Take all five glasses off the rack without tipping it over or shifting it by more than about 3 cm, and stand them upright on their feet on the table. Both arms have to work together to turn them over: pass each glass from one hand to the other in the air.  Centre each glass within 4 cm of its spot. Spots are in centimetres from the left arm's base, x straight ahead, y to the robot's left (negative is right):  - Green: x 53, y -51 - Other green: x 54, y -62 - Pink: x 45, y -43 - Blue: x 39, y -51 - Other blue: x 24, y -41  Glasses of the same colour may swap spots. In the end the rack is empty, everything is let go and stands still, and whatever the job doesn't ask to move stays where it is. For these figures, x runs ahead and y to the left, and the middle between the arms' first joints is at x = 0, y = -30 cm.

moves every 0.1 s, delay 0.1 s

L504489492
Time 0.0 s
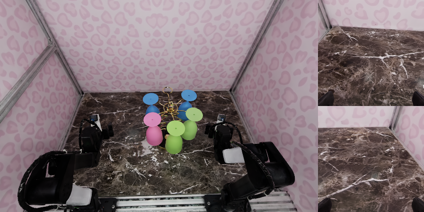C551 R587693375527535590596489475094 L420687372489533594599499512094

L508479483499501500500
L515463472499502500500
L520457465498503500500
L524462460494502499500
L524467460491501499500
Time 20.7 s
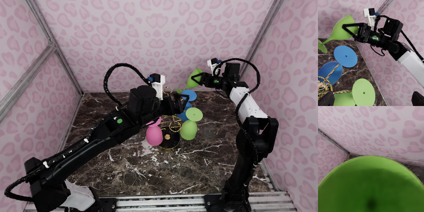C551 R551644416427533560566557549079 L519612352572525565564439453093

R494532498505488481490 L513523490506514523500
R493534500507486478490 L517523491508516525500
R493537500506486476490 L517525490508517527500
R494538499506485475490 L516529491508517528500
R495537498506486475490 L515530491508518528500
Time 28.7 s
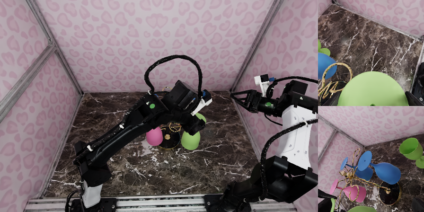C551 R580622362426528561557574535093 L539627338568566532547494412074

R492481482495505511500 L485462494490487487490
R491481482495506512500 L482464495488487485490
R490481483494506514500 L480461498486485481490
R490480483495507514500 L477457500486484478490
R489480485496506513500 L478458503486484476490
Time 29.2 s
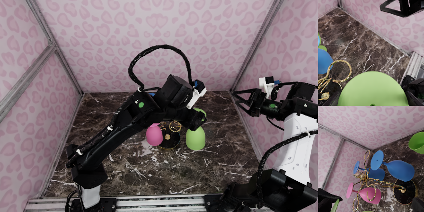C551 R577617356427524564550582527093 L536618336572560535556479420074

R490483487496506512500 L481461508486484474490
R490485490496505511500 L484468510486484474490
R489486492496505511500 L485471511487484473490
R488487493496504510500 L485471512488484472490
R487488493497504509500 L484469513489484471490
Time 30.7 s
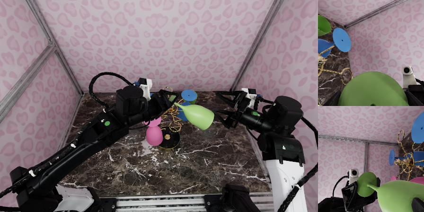C551 R551607342425509566515599504093 L513610349577523560542411481074

R494494511499514509500 L476471519496486475490
R498495511499513508500 L476464516499487474490
R502496512500513506500 L478463512500489475490
R500499510500511505500 L477464511501490476490
R500501509500510505500 L478463511502491477490
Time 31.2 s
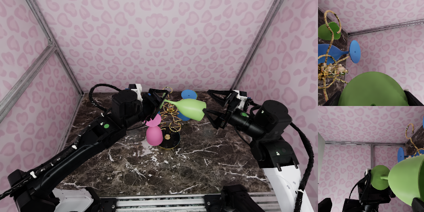C551 R542606342428504569506600500093 L504616356568520570528404500074

R505500509501510504500 L484462506504493480490
R507497509502510503500 L487467503504495483490
R506492507504509503500 L488474503503496486490
R503490505505507503500 L487483505501495488490
R503490505505507503500 L487487506500495489490
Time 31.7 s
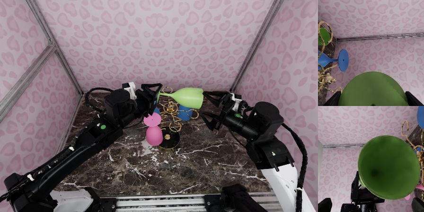C551 R539609343429506571503600494093 L500610359565510575513401501074

R503490506506507504500 L486488506500495490490
R504489506506507503500 L487486505500495490490
R505489506506507503500 L489484503501496492490
R507487505506507503500 L491483501502497493490
R508487505506507503500 L491484501503497494490
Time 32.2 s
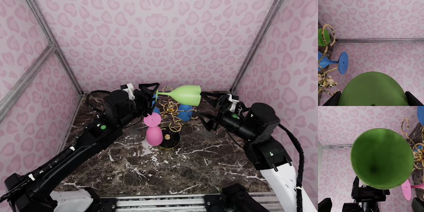C551 R537610343430506571502600493093 L498611361564509577508400505074

R508487505506507502500 L491484501503497494490
R508487505506506502500 L492484501503497494490
R506489503506505502500 L493486501503497495490
R505491501505503502500 L496491501502498497490
R503494500503502501500 L498497501
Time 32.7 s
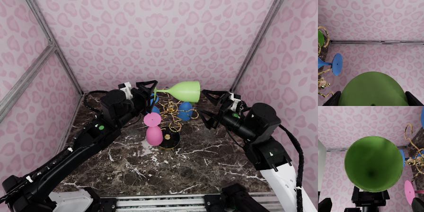C551 R538608345433503574501600497093 L496607361562504578503400503074

R502496500
R500499500
L500502500
hold
L500502500
L500502500
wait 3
R491502510500501500500
R482503520
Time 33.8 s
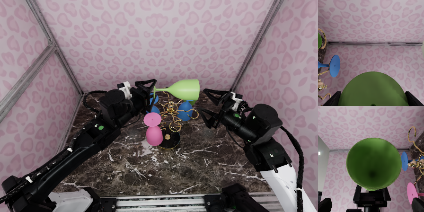C551 R539606345434501575500600499093 L496607361562503579502400502074

R476502528500502501500
R476502536500504501500
R480495533502505502500
R484486528505504503500
R489483520505503503500 L503497497
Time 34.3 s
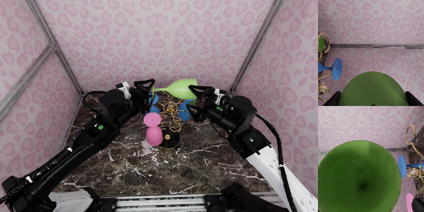C551 R528611355434505575501600495093 L494608362559504580503400503074

R492486516504503503500 L504497497
R496487508504502502500 L504497497
R499488503503502502500 L503497497
R501488501503501502500 L502497498
R500488501503501502500 L501497500
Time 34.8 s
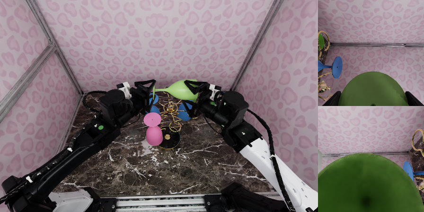C551 R525611360435503576501600496093 L495608361561504579503400503074

R500489500503500502500 L500497500
R500490500503500502500 L500497500
R500491500 L500497501
R500494500 L499497501
R500497501500500500472 L499497501
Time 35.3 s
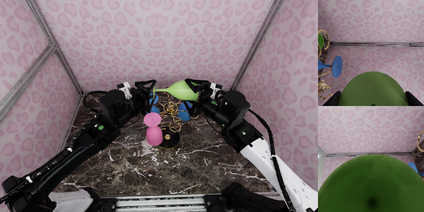C551 R525608360436501577499600498093 L495608361561504579503400503074

R499500501500500500472 L499497501
R499501500500500500484
R500501499500500500487
R500501500500500500487
R500501499500500500487
L500502500499500501520
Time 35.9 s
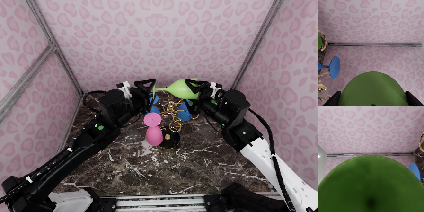C551 R525608360436500577499600499079 L495607361561503579502400502074

L500502500499500501520
L500502501499500501515
L500504501
L500505501
L500505501
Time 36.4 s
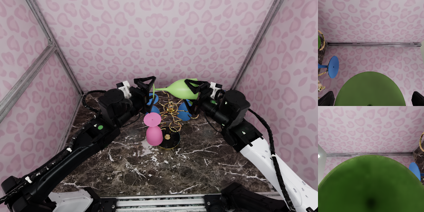C551 R525608360436500577499600499079 L495606361561502579502400502093

R514500501500500499490 L491504493
R528500502500499498490 L482502485
R539498504500497494490 L472502477
R541497501500493490490 L466505474
R534496498499488487490 L466510476
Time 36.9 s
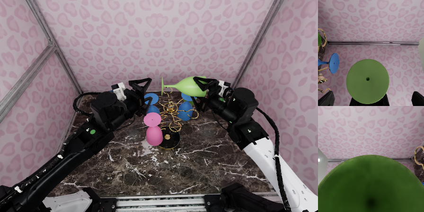C551 R534607363439500579499600499079 L492604357562502579501400501093

R531495498500485485490 L469516478497500502500
R528502501498483483490 L471519479496501503500
R527510503496483482490 L472520480496501503500
R528514503495483482490 L475519482496501503500
R528516502495483482490 L478519483496502503500
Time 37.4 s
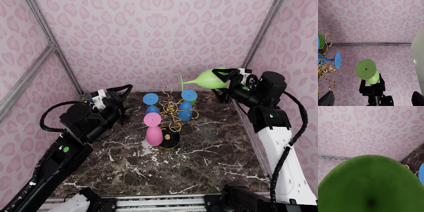C551 R554602369435510576518598503079 L475602345560498580500400498093

R523516499496485484490 L485520488495502503500
R522519500496485484490 L494521495495502503500
R524522500495486484490 L501520500495502503500
R519520499495488488490 L504519504495501503500
R520527500495489488490 L503519506495500503500
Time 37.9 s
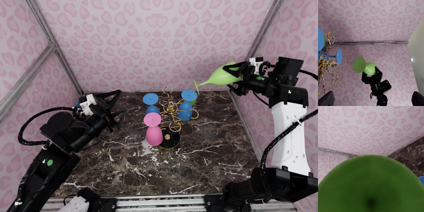C551 R569603376433525570541591507079 L469601339561497579500400497093

R519531500495489487490 L503518506496500502500
R518525501496490488490 L502516506496500502500
R518531504496492487490 L502513505497500501500
R516537505496493486490 L501507504
R515535505496495487490 L500503501
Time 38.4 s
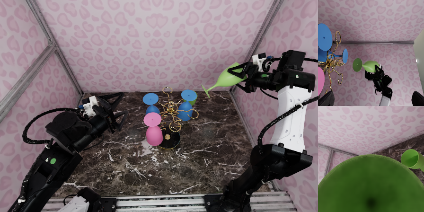C551 R578610382435538565558581511079 L470605340561502579502400501093

R515539509497497487490
R514542512498498486490 L499497500
R512544513498499486490 L499496500
R509546516500500486490 L500496499
R506546518502501485490 L500496499
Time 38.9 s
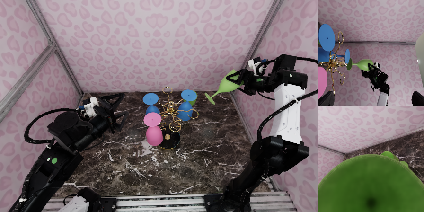C551 R584624387442550565572568512079 L470607340561503579502400502093

R503545518504501484490 L500496499
R502522511505500488490 L500497499
R502514512508501487490 L500497499
R502515514509501486490 L500498499
R500529515507501484490
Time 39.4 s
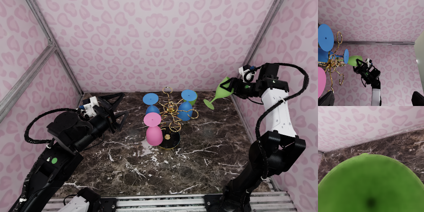C551 R586641395453557567583555512079 L470606341561502579502400502093

R499534519505501483490
R501533522506501482490
R502528522507501482490
R501532524506501481490
R500537527504501480490
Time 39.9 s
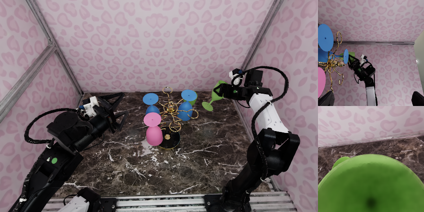C551 R584653402466561572592535514079 L470606341561502579501400501093

R500535525502501483490
R498539526501500482490
R496541525500500481490
R496535521500500483490
R497538515499500487490
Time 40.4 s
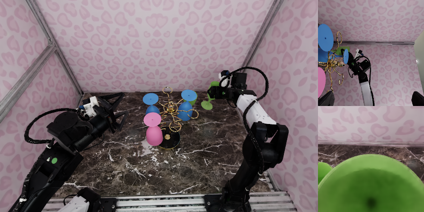C551 R581664412480563575598513516079 L470606341561502579501400501093

R502538509498500490490
R503538506498500493490
R503531503498500495490
R502529501498500497490
R501525500
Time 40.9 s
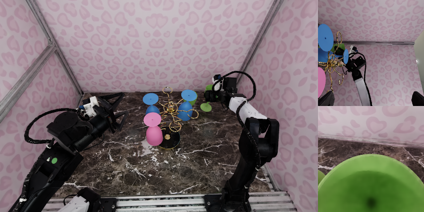C551 R581673416487564576599502516079 L470606341561502579501400501093

R500525500
R499526499497499500490
R498525498496499500490
R498524498496499500490
R498524498497499500490
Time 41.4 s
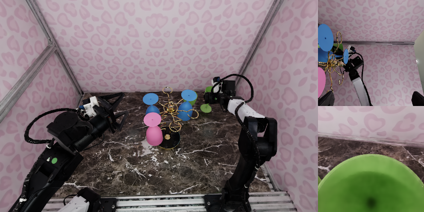C551 R581677417488563577599500515079 L470606341561502579501400501093

R498525497496499500490
R498524496496499500490
R498520497496499500490
R498517496496499500490
R498516496496499500490
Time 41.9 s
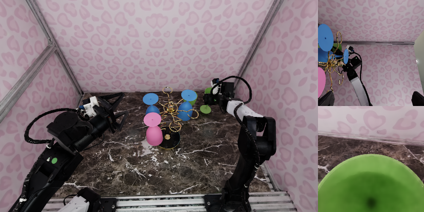C551 R581680417488563577599500515079 L470606341561502579501400501093

R498516496496499500490
R498516496496499500490
R499515496496499501490
R499511497497499501490
R499505498
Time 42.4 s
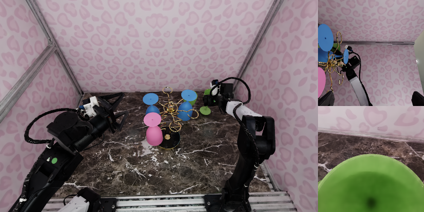C551 R581683417488564576599500515079 L470606341561502579501400501093

R499501498
hold
hold
hold
hold
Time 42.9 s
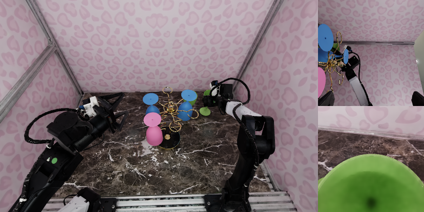C551 R581684416488565575599501516079 L470606341561502579501400501093

hold
hold
hold
hold
R500499499499500500516
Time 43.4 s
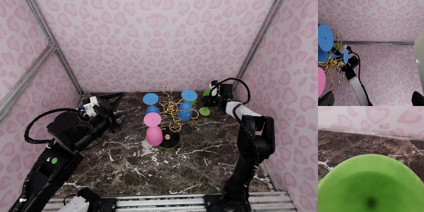C551 R580684416487565575599501516079 L470606341561502579501400501093

R500499500499500500516
R500499500500500500513
hold
R500498501
hold
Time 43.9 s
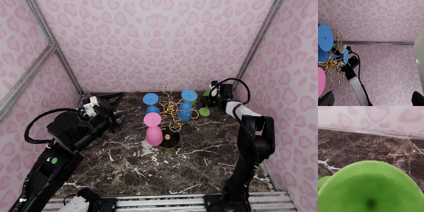C551 R580684416487565575599501516093 L470606341561502579501400501093

R500498501
R501498501
R502489490
R504480479
R505465462
R508450450
R503447452503494500500
R496453458503487500500
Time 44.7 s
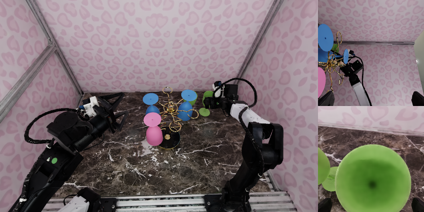C551 R581675406486565575599501517093 L470606341561502579501400501093

R485472470501480501500
R478487477499475501500
R473485479499472502500
R472472479502471502500
R471457474505471502500
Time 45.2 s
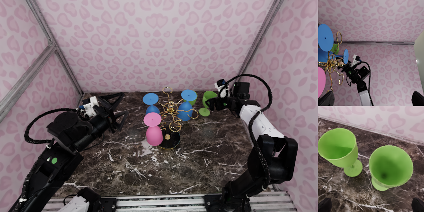C551 R577663396468563571592502540093 L470606341561502579501400501093

R470451467505471503500
R467446459504470503500
R465442456504470503500
R460446458503470504500
R456454461501470504500
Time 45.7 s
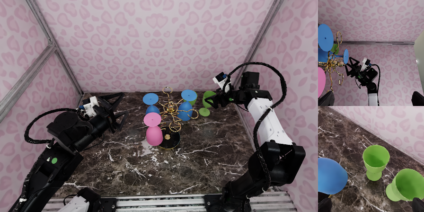C551 R567644388444557561573498568093 L470606341561502579501400501093

R451465469500470504500
R446475477498470504500
R457493486495477504500
R471503490493484504500
R483506491493490503500
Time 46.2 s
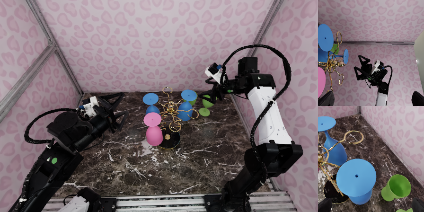C551 R551627381427552545548492587093 L470606341561502579501400501093

R488502493495493503500
R488500495496493503500
R487500496496493503500
R487501497496493503500
R490504497495495503500
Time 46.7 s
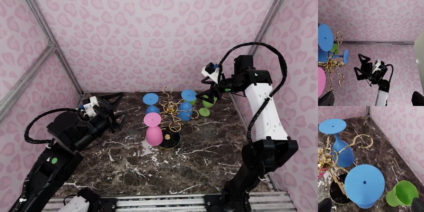C551 R547627380423552537540493592093 L470606341561502579501400501093

R493505496495497502500
R495505496495498502500
R496504497496498502500
R496504497496498502500
R496504497496498502500
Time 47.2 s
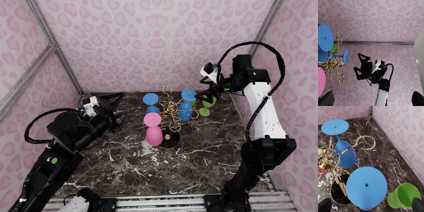C551 R546627380422552535538494592093 L470606341561502579501400501093

R496503498496498502500
R497503498497499502500
R498501499
hold
hold
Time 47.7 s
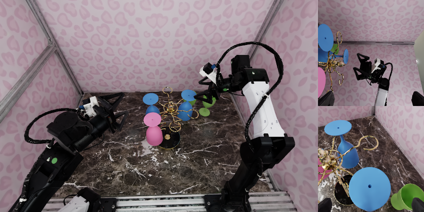C551 R545627379421552532537498593093 L470606341561502579501400501093

hold
hold
R495509502
R489518504 L501500500
R484523506501500500500
R483518508504500500500
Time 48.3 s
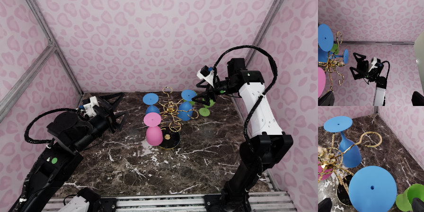C551 R542634379420553528535503594093 L470606341561502579501400501093

R487508510508502500500 L502500500500499500500
R490503511509503500500 L502500500
R494498510509503499500 L502500500
R497495509509503499500 L501500501
R500492508508504498500 L501500501
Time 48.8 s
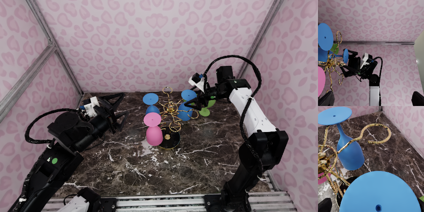C551 R535643381418551526533505594093 L470606340561502579501400501093

R503492505506504498500 L502500500500499500500
R504490504506504497500 L503500500
R505490503506503497500 L503500500500498500500
R505491503506503497500 L502500501
R505490502506503497500 L502500502
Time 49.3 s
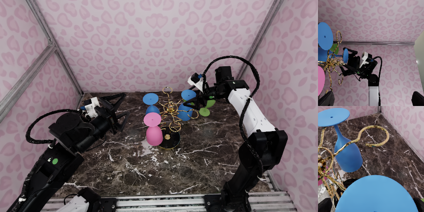C551 R534643382418550527533504594093 L471606340560502580501400501093

R504491502505503498500 L501500503
R503494501503502499500 L502500502500498500500
R502499502501501499469 L503500502
R501504502499501499469 L504500502
R501505502499500500483 L503500503500498500500
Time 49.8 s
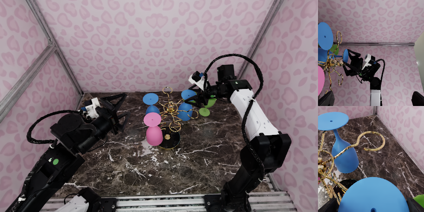C551 R535640382420550532535498594077 L472606340559502581501400502093

R500505501499500500490 L503500503
R500495501499500499490 L504499502501498500500
R499486499499500499490 L504499502
R494483496501500495490 L504499502501497500500
R488483493504500492490 L503499503501497500500
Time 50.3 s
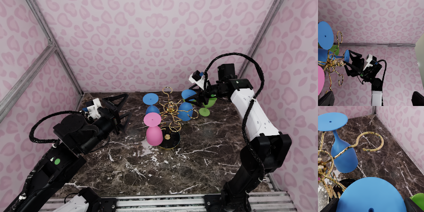C551 R536639382420551532536497593074 L473606340558503581502400502093

R484492489504500490490 L503499503501497500500
R486495487505500489490 L503499503501497500500
R491491487508501489490 L504499503
R494489486510501490490 L504499503501497500500
R495491485510501491490 L503499503501497500500
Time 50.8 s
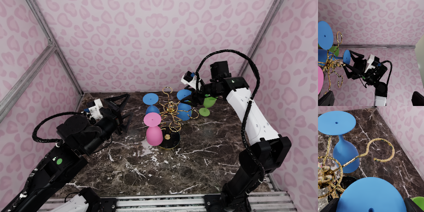C551 R529636379427559535534487593074 L474606340556503583502400502093

R495494488510501492490 L504499502501497500500
R495494491509500494490 L503499502501497500500
R496493493509500495490 L503499503
R501491493508500497490 L503499503501497500500
R506490492507500498490 L504499503501497500500
